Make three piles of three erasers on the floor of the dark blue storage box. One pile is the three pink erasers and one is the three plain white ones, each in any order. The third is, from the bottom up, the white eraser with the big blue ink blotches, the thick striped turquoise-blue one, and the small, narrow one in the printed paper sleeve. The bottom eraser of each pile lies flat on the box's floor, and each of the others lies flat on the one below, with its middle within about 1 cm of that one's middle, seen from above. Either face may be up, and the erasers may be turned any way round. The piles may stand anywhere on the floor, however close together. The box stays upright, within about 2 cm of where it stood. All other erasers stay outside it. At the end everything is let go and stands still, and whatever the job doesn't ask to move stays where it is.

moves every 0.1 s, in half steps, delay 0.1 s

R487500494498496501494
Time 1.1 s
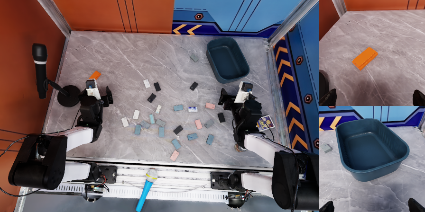C572 R583683331510537592599502489094 L424687332478544587598512518094

R474500491496492501494
R455498479486474500491
R441494472477456498494
R431490469467434493491
R425494471459416489493
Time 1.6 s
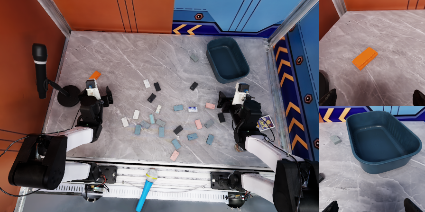C572 R578683328499544590600501500082 L424687332478544587598512518094

R422502466453406483490
R415516451448400479494
R407526437446396473491
R411536427444396470494
R412538419447394463490
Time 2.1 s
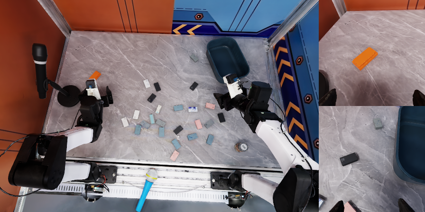C572 R565680327465566567586495550068 L424687332478544587598512518094

R416530417452394460493
R426526417460396457491
R434524419465400454494
R444526420472406451491
R452526424477412451493
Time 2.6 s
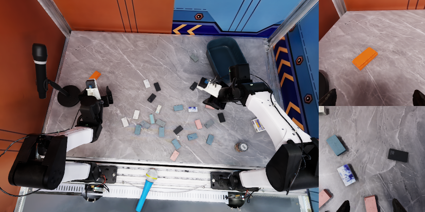C572 R548683320457587525538493592053 L424687332478544587598512518094

R463528433482432459500
R472528444486450468500
R488526457488470479500
R497522471491484487500
R504516481492492491500
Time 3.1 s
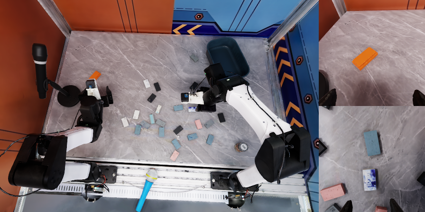C572 R540687311470595507502493600048 L424687332478544587598512518094

R505512482491494494500
R502512482489496495500
R502510482491496497500
R502510482491496497500
R499508481491496497500
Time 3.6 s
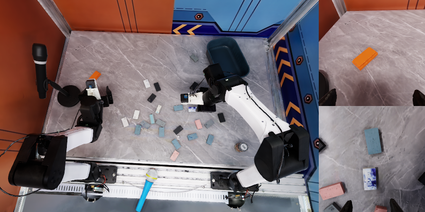C572 R540688311471596507501493600048 L424687332478544587598512518094

R501508483491496497500
R500506486493496497500
R500500493
R501496497
R500496500
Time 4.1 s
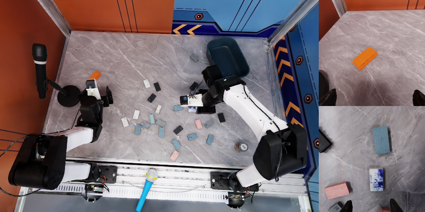C572 R540690309473596502499498600048 L424687332478544587598512518094

R499496503
R499496503
R499496503
R499496503
R498496504
R499496503
R499496503
R499496503
R499496503
R496506508
R491516511
R490532514
R488546515
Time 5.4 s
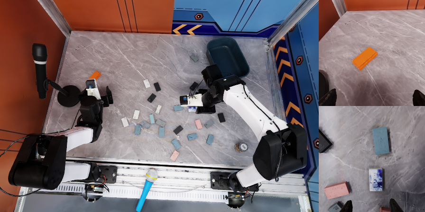C572 R540690309473596502498497600048 L424687332478544587598512518094

R492556513
R494562509500502500500
R498566501
R501568497
R501560497
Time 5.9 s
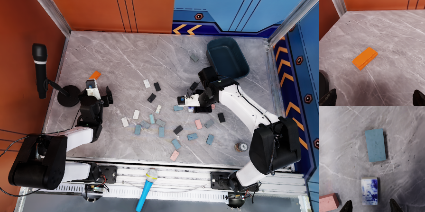C572 R538697312472596504497495600048 L424687332478544587598512518094

R499552498
R501538497
R501530494
R503526491
R504526488494502499500
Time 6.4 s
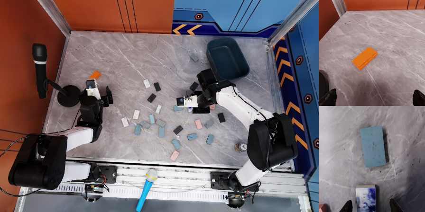C572 R538701313472596505497494600048 L424687332478544587598512518094

R504526488493504500500
R504524488493504500500
R504520488494502499500
R503512493
R501504497
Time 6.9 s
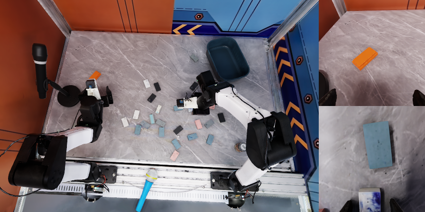C572 R538704312472596503498496600048 L424687332478544587598512518094

hold
hold
R500502500498500501468
R500502500498500501468
R500502500500500500484
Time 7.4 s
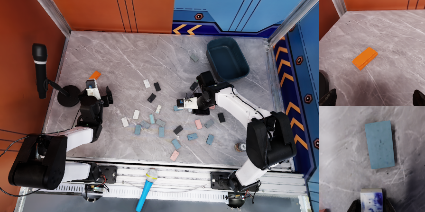C572 R538704311472596503498496600028 L424687332478544587598512518094

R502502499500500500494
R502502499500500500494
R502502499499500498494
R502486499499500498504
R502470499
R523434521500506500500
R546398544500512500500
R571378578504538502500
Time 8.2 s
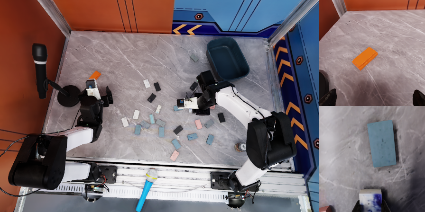C572 R539702312473596502499498600023 L424687332478544587598512518094

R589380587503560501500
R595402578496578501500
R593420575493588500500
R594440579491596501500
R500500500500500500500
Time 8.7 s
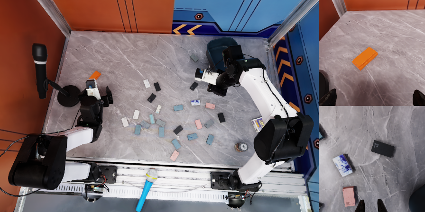C572 R556682333475595518540494591017 L424687332478544587598512518094

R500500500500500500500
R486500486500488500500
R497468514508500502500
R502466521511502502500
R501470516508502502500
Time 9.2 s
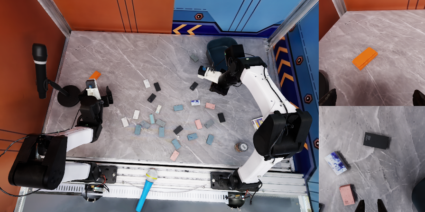C572 R558685333476596515545497589017 L424687332478544587598512518094

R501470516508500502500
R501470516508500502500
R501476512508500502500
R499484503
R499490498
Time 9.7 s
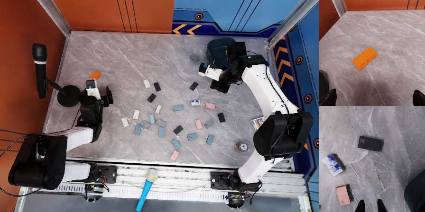C572 R558683335476595518546495589017 L424687332478544587598512518094

R499490498
R486488490501496502514
R476488482503490501511
R457490468503470501515
R442494452502450499509
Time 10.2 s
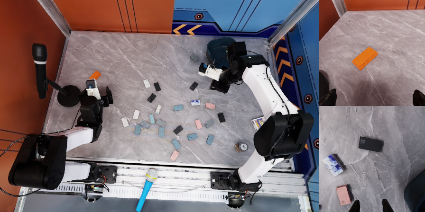C572 R557682335476595518544494589031 L424687332478544587598512518094

R428506439502430499517
R426516432499418498512
R440524439499428498506
R455528451500442500500
R475532466500462500500
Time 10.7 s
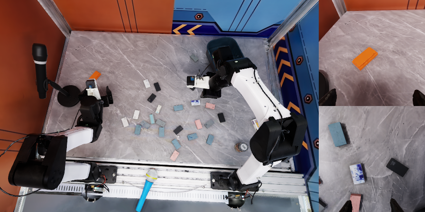C572 R545683326470595509507493599049 L424687332478544587598512518094

R487530477500476500500
R491518489502486499500
R491512494500492500500
R493508493500494500500
R493508493
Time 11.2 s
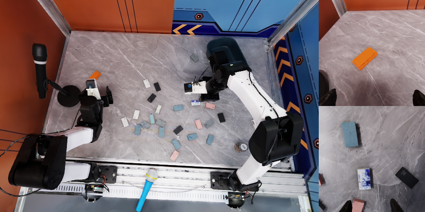C572 R543686323470595506496493600049 L424687332478544587598512518094

R494508492
R494508492
R494508492
R496506493
R498504497
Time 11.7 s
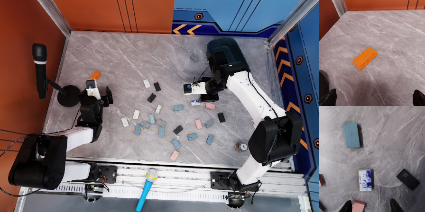C572 R542687322470595505494493600049 L424687332478544587598512518094

hold
hold
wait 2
R499510496
R502520492
R501530490496500498500
